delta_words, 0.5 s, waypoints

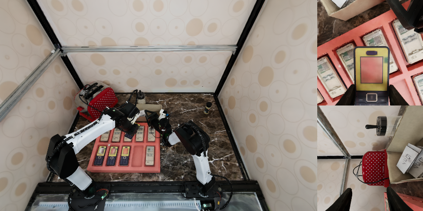R -76 747 551, -65 0 76, 0 100 0, 55. L -159 744 425, 11 96 26, 90 1 -43, 48. Camera 885, 0 77 64, 100 0 0

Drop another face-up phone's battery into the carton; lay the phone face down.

R left 2 up 1 near 2 tipaway 0 open 1 L left 3 up 13 away 73 tipaway 1 cw 19 close 12
